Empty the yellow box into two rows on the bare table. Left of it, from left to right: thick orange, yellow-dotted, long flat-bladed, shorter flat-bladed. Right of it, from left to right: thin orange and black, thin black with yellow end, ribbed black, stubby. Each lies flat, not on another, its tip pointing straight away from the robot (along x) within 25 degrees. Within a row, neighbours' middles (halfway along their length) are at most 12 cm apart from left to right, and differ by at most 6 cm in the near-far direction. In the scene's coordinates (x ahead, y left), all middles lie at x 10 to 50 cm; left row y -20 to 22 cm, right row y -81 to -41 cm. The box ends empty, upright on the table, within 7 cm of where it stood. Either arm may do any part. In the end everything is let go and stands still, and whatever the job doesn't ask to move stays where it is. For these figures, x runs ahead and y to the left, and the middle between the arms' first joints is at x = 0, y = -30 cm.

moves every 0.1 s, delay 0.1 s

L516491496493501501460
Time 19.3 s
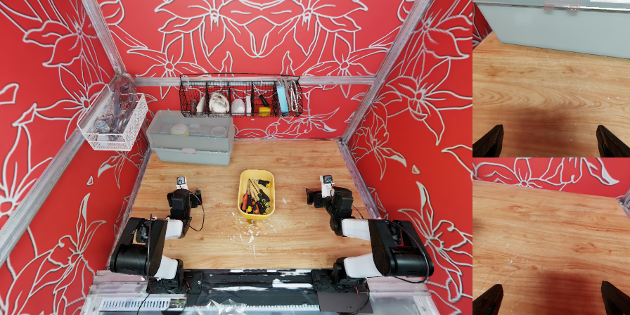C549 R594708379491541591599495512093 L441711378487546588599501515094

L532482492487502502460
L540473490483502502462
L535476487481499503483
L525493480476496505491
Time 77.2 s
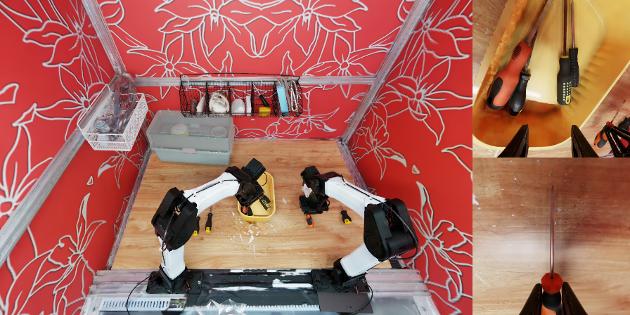C549 R578717351500600502600500500017 L520704361532593517581463545042

R504513499 L513506507504498497500
R504512499 L512506506504498498500
R504511498 L512505506504499498500
R504512497 L512505506504499498500
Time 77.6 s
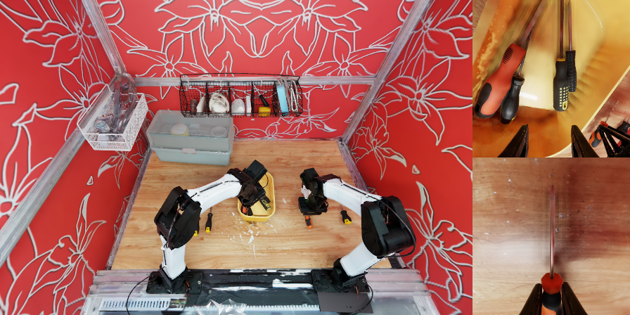C549 R578721352499600502600501500017 L522706362533592519580462546042

R504510496 L511505505503499498500
R504508496 L509502504503499498500
R504505496 L508500503503499498500
R504503496 L507498503503500498500
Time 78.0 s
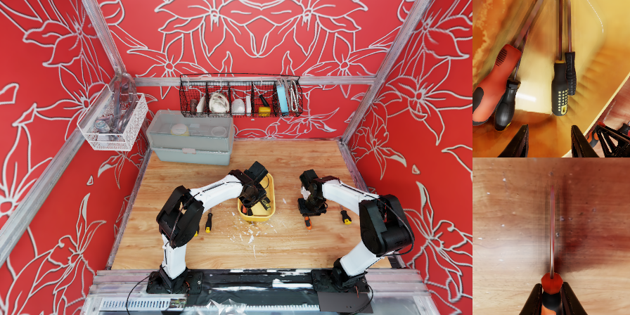C549 R578723352499600503600501500017 L523708363533592520580461546042

R504503495 L507498503503500499500
R504503495 L507497503503500499500
R504503495 L507497503
R504502496 L506498503
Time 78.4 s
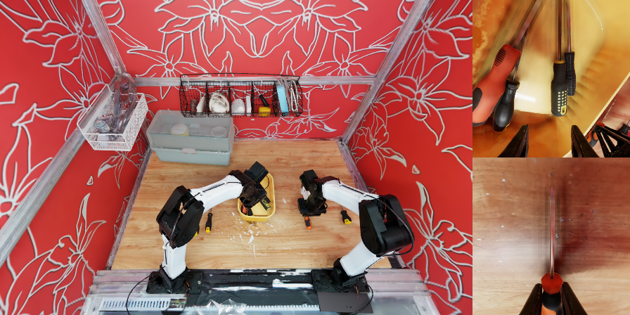C549 R578724352499600503600501500017 L524708363534592521579461546042

R503500498 L504498503
L502498503
L501498502
R499498500
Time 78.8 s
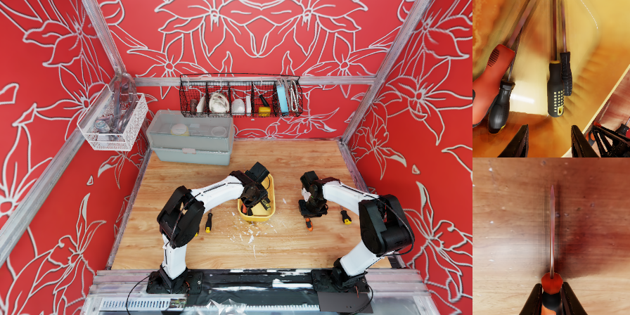C549 R579724351500600502600500500017 L525708363534591522579459546042

R499498500 L501498500
R499498500
R499498500
hold
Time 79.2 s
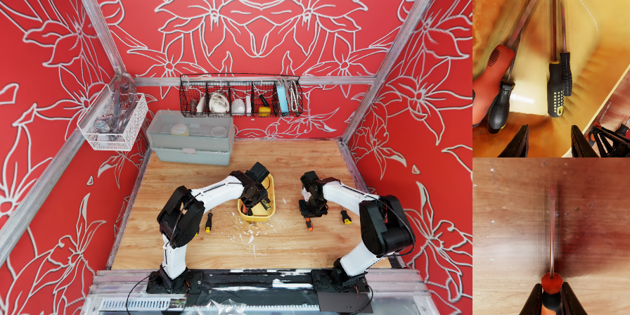C549 R579724351500600502600500500017 L525708363534591522579459546042

hold
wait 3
R500500500500500500514 L509510505500497500500
R500500500500500500514 L517521508500495500500
R500488500500500500512 L520531510500496500500
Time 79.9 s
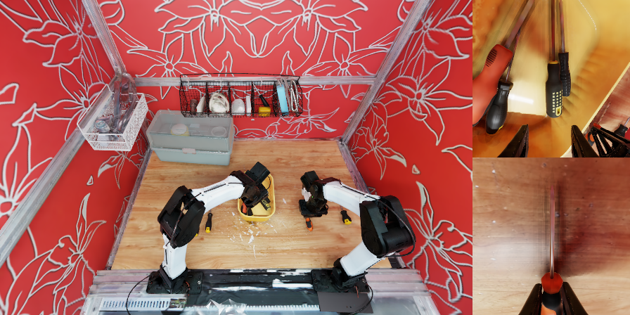C549 R579724351500600503600500500023 L526709364534591523579459546042

R500476500 L517534510500497500500
R500463500500496499500 L512527511
R500458501501493499500 L509519511502498498500
R501462498500491498500 L509512510502499498500
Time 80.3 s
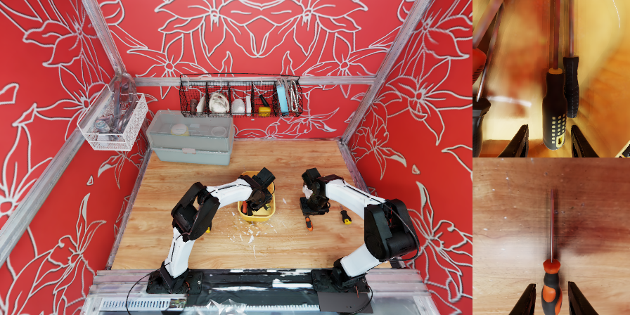C549 R579717352500600505600500501029 L531720366532592522578462549042

R502477494497493498500 L506506507
R503482493496492498500 L504504505
R502484494497492498500 L502502503
R502482496498491498500 L501502503
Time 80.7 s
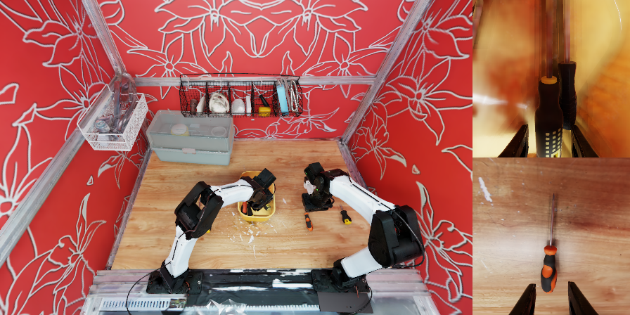C549 R580709351500600505600499507029 L532722368533592523577460549042

R501482497499492499500 L501503502
R501484498500493499500 L500504502
R501486498499494499500 L500503501
R501486499500494499500 L500503501
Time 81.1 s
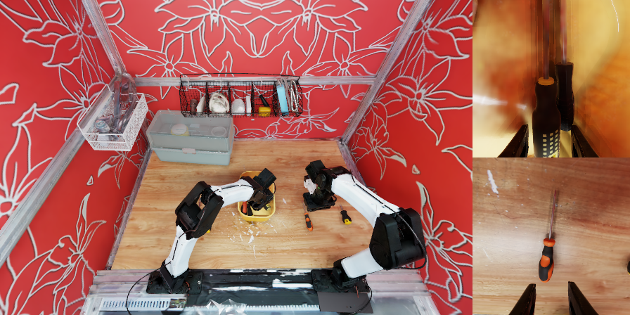C549 R580705350501600504599498513029 L533722368533591523577459549042

R500486500500494499500 L500503502
R500487500500495499500 L500503502
R500489500500496499500 L500502501
R500492500500497500500
